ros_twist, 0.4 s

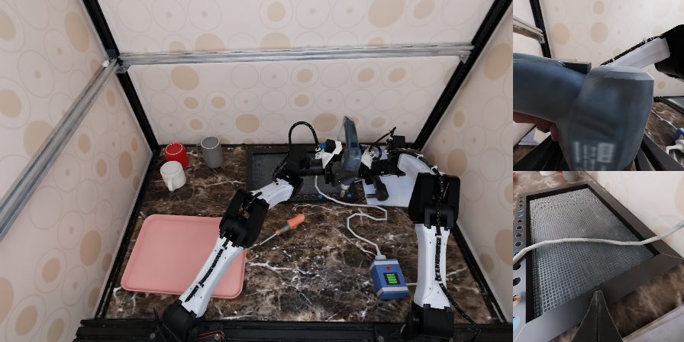R 568 -248 33, 32 74 -59, 91 -40 -1, 0. L 467 -195 191, -2 -99 12, -100 1 -4, 76. Camera -143 84 877, 65 3 -76, 2 -100 -3

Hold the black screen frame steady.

right_twist: {linear: {x: 0.000, y: 0.000, z: 0.000}, angular: {x: 0.00, y: 0.00, z: 0.00}}
right_gripper: {position: 0.000}
left_twist: {linear: {x: 0.000, y: -0.001, z: -0.003}, angular: {x: 0.01, y: 0.00, z: 0.00}}
left_gripper: {position: 0.036}
